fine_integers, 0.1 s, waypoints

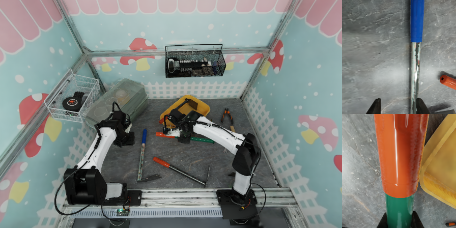R 282 -29 155, 23 1 -97, 96 -14 23, 21. L 257 281 139, 17 -11 -98, 1 -99 11, 39. Camera -122 42 882, 62 0 -78, -1 -100 0
28212,-2881,15505,22508,19611,2787,2130,25654,28070,13902,30220,274,2503,3878

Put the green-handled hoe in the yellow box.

33678,-2616,16472,19757,22876,4828,0,25654,28070,13902,30275,283,2709,3956
